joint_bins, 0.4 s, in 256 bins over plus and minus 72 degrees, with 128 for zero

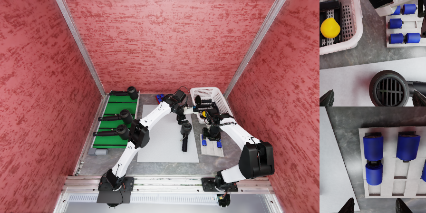R joints 8 87 62 -65 -1 16, 253 -268 93, 1 0 -100, -13 -99 0, 45. L joints -41 140 140 -60 31 48, 373 -142 158, -2 -66 -75, -99 11 -8, 90. Camera -119 57 893, 63 0 -78, 0 -100 1

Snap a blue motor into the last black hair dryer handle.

128 128 128 128 128 128 127 128 129 130 126 128 128 255
